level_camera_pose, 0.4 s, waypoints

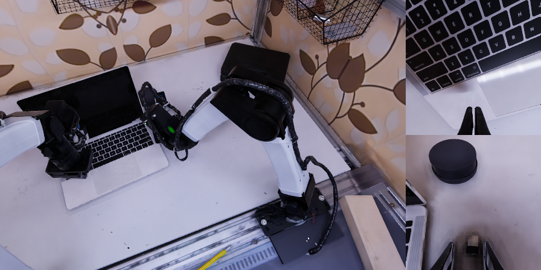R -125 702 517, -26 64 73, 94 0 34, 31. L -338 666 313, 0 100 2, 100 0 5, 0. Camera 715, 0 83 56, 100 0 0
R469675379474564573594500534031 L416666328500600502600500505000

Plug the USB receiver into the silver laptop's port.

R470675379478563575595498530029
